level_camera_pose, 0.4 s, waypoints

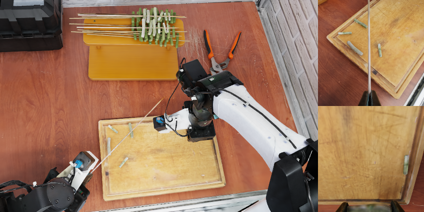R 175 778 276, 2 100 -3, -13 3 99, 46. L -99 756 139, 49 68 55, 76 -1 -65, 1. Camera 872, 9 91 40, 99 -10 0
R544694319502600497487503599046 L475689285549568555576499435001

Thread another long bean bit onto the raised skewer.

R542689318501600499448501585043 L467692272560571538554500416000
